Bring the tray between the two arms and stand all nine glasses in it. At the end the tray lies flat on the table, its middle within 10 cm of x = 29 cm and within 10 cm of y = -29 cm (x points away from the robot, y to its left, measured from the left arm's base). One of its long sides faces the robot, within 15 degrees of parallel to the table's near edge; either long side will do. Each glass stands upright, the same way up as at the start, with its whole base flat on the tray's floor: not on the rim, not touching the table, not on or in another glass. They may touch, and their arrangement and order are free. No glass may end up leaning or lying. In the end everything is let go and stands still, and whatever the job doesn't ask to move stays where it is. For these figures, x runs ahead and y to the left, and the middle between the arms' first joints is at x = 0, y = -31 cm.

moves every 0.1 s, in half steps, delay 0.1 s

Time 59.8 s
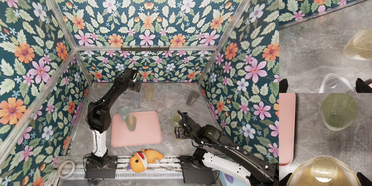C552 R567687321491588547599503514082 L490672405523577560593500464093

R433498525508474497500
R430498524508470497500
R426500523506468498500
R426500523504466499500
R424500524504466499500
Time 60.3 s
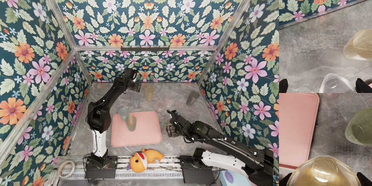C552 R554688325484588546595501531082 L490672405523577560593500464093

R422498525504464499500
R421500523504464499500
R421502523504462499500
R423502522504462499500
R422502525504462499500
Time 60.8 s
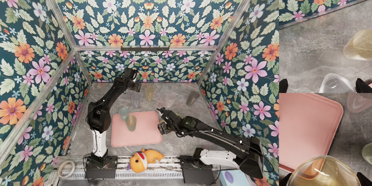C552 R539688331475587542587501550082 L490672405523577560593500464093

R422502525502462499500
R422502527502462499500
R427504527502462499500
R427504527502462499500
R429506528502464499500
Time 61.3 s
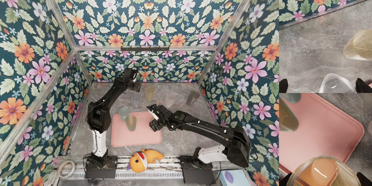C552 R524688337466587536574501568082 L490672405523577560593500464093

R433518527502466499500
R439530525502466499500
R455550517501474497500
R470558510501482497500
R482550504502488499500
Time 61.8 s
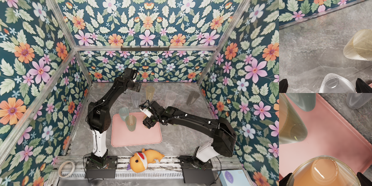C552 R513693342460587531562500579082 L490672405523577560593500464093

R493550498499492498500
R502554493497494497500
R506558492496496495500
R508554491496498495500
R508550493496498495500
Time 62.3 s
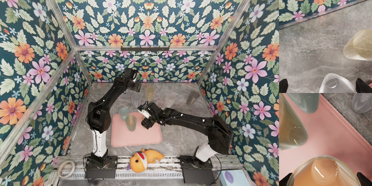C552 R511697343458585531559500580082 L490672405523577560593500464093

R508546493496498495500
R509546490496498493500
R511550490496498493500
R511548490496498493500
R513544487496498493500
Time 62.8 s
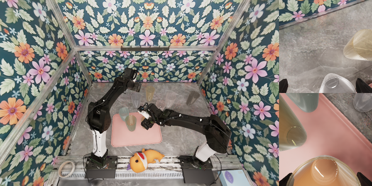C552 R511701343457585531559500581082 L490672405523577560593500464093

R511536490496498493500
R511532490496498493500
R513532489496500493500
R513532487496500493500
R513528489496500493500
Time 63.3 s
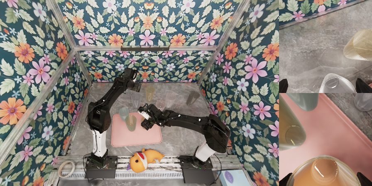C552 R511703343458585531559500581082 L490672405523577560593500464093

R508518493496500495500
R503506497
R501504497
R501504497
R503504497
R504504499
R504504499
R503504497
R501504497
R501504497
R504504499
R504504499
R504504499
R504504499
R504504499
R502504499
R501504497
R501504497
R502504499
R504504499499500498514
R501504497499500498511
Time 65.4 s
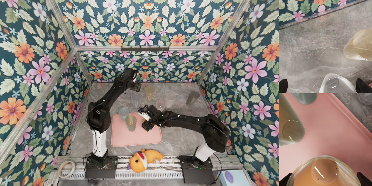C552 R512705342459586529559500581085 L490672405523577560593500464093

R501500497499500498508
R497488503
R494484506504500505500
R494482506504500507500
R493484504504500507500
R493484504504500505500
R501468497504500505500 L516506490500504500500
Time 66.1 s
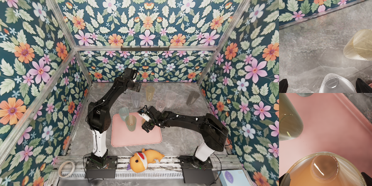C552 R513707342462588528559500581092 L490672405523577560593500464093

R514452491 L531512481500508500500
R528434482 L551520470500514500500
R539428472 L568528458500518500500
R548430467 L576524451502520499500
R537454473496500495500 L555508464504514499500
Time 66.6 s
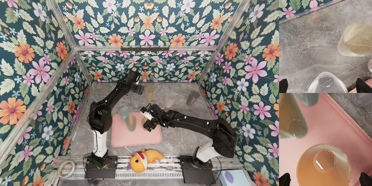C552 R517694339458585531559500581092 L499678399527579555590500457093

R540462476496502495500 L547496471508512497500
R541462478 L544492474509512495500
R554462479500508500500 L548500467507514496500
R563464481503512501500 L555506462506516498500
R579482477503518503500 L566508458506518498500
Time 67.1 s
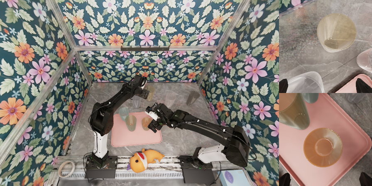C552 R525685335457584533561500579092 L508681394532578553586499450093

R591500475500522500500 L571510455506518498500
R598508477500524500500 L571512455503518497500
R571506486500520500500 L550508466504512499500
R569504487502520499500 L548512469504512499500
R573504485502520499500 L552522467502514499500
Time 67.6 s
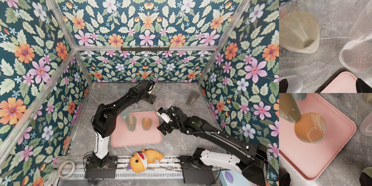C552 R540682330457581541569500572092 L522682386538577551580499440093

R583506482502522499500 L557528462502516499500
R571504484502520499500 L552530465500514500500
R557506487499516498500 L543536471499512503500
R549512489497514497500 L535536478499510503500
R547512490497514497500 L531540481497508503500
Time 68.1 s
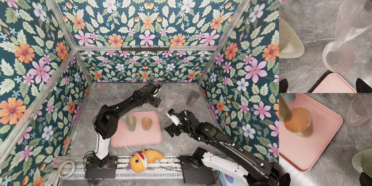C552 R552681328460577549577500563092 L531683380544576549575499434093

R538512489497510499500 L526538483497508503500
R530510490497506499500 L522536484497506503500
R525512492495506498500 L519532487499506503500
R520512491495504498500 L519530487499506503500
R520512491495502498500 L519530487499506503500
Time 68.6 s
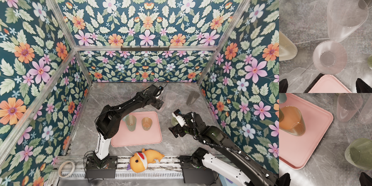C552 R559680327462576553582500558092 L535685378545576547573499431093

R520510491497502497500 L518534485497506503500
R518510490 L516534486497506503500
R509510490 L513532489497504503500
R506512492 L508528493
R502512493 L506526494
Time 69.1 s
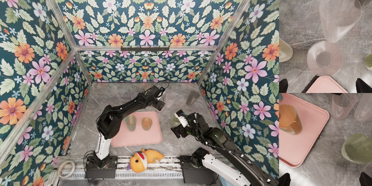C552 R562680326464576554583500556092 L537686376546576546571499430093

R501510496 L504526494
R501510496 L505526496
R501510496 L504526494
R501508496 L502524495
R501506497 L501518496
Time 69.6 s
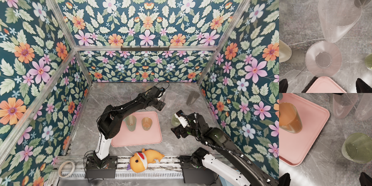C552 R562681326464576553582500557092 L538688376546576546571499430093

L501510497
hold
hold
hold
hold
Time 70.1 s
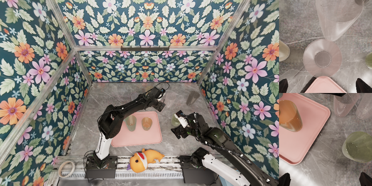C552 R562681326464577552582500557092 L538689376545577545571499430093

hold
L504518505
L508536512
L514550516
L515556518
L518548521
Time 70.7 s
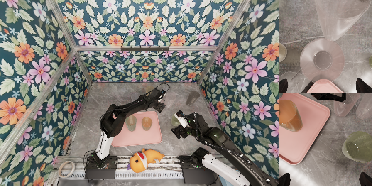C552 R562681326464577552582500557092 L540697377544578544571499430093

L522538526
L528528533505500496500
L534518539505500496500
L540500543506500494500
L541486545508500493500
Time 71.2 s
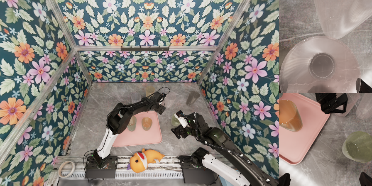C552 R562681326464577552582500557092 L544708381543579543571500429093

L528480533506500494500
L516480522504500494500
L506482513
L504484511
L504484511503500497495
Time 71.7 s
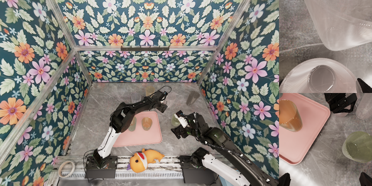C552 R562681326464577552582500557092 L547708384545578544571500429093

L504484511503500497495
L503484509503500497491
L503488508502500499491
L501494502502500499491
L500498500500500500491
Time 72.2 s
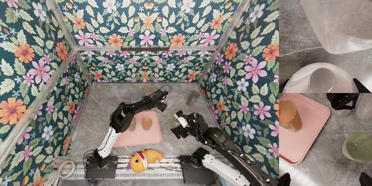C552 R562681326464577552582500557092 L548705385546576545570500429082

L499502498498500501495
L497502499500500500495
L499486498500500500495
L499470498500500500506
L499450498
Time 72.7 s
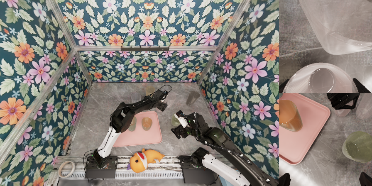C552 R562681326464577552582500557092 L547705385545577545570500429081

L500430500
L500424500
L497426497
L494442496
L494454494
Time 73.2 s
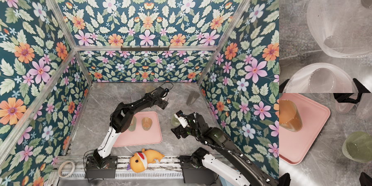C552 R562681326464577552582500557092 L548698385545577545570500429081

L494458496
L497458497
L499456498
L500454500504500494500
L500454500504500494500
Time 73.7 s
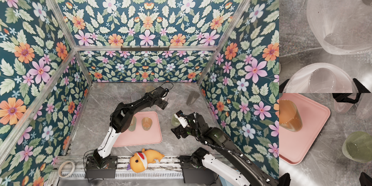C552 R562681326464577552582500557092 L547699385544579543570500429081

L501458502504500494500
L503470501
L503490501
L499508498
L499514498
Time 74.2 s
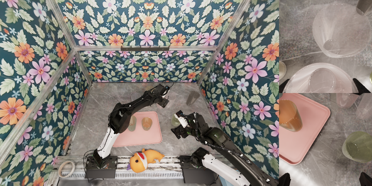C552 R562681326464577552582500557092 L548692385546576546570500429081

L499514498
L499514498
L500514500
L500514500
L500512500
L500512500
L500512500
L500512500
L500512500
L500512500
L500510500
L500512500
L498510501
L500506500
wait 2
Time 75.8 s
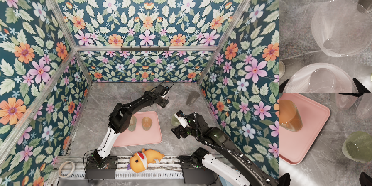C552 R562681326464577552582500557092 L548693385546577545570500429081

hold
L498478501
L499458498
L499428498
L499404498
L494398496
L490430491
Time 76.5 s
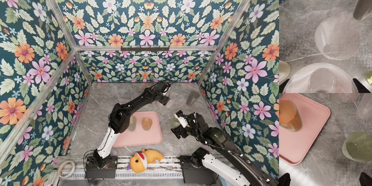C552 R562681326464577552582500557092 L548679386548575547570500429081

L483448482496500506500
L477460476492500509500
L469454471494500506500
L463442466
L453446457
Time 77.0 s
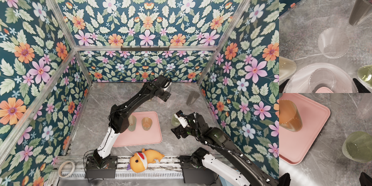C552 R562681326464577552582500557092 L546671383545577545570500429081

L446430447
L441424440
L441426440506498494500
R501498521501506502500 L442442442506498494500
R504496543501508502500 L446452447508498493500
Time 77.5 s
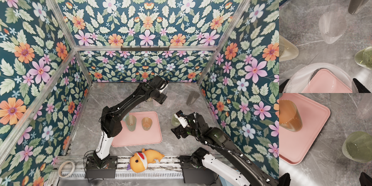C552 R562681326464577552583500556092 L535666372543580542571500429081

R505492570501512502500 L442458448510498492500
R501484584503512503500 L439456445510498492500
R494472595508510506500 L436452444511498490500
R492470575513504506500 L454450459511498490500
R492468577513504506500 L452456457511498490500
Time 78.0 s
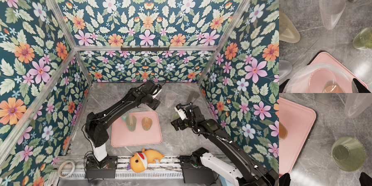C552 R565684340473581552589500545092 L523664360543580542571500429081

R496468580513506506500 L448466454510498492500
R496466594510510505500 L436476442506498494500
R495470578510506505500 L450472454508498493500
R496472575510506505500 L450470454508498493500
R500472580510510505500 L446476449507498496500
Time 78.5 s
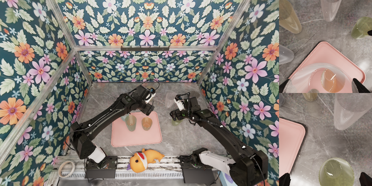C552 R566682354476580555592501539092 L513662351544578544571500429081

R503472594510512503500 L435484440505496496500
R501476576508510504500 L445484451505496496500
R503476575510512503500 L443486450505496496500
R504476581507514502500 L439494447
R507476595507516502500 L429502435
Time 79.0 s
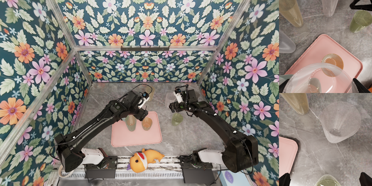C552 R567680369479579557594501533092 L503661341546577545571499429081

R508480578507514502500 L442498448
R509482564507514502500 L445496451
R509482556504514501500 L446502453
R505482545504510501500 L436512442
R505488528504508501500 L429512434
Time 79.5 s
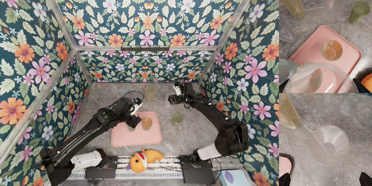C552 R567678382483578560597501526092 L493661331546576546571499429081

R505492509503506501500 L425512430
R504492507 L442510448
R504492507 L445514451
R504492507 L448518452
R502492506 L442526448
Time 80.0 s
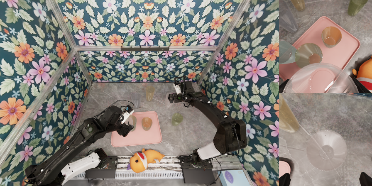C552 R568678383484578560597502524092 L483661320547575547571499430081

R502492506 L436526444
R499494504 L441538451
R499496503 L447550455
L462566469
L476572479
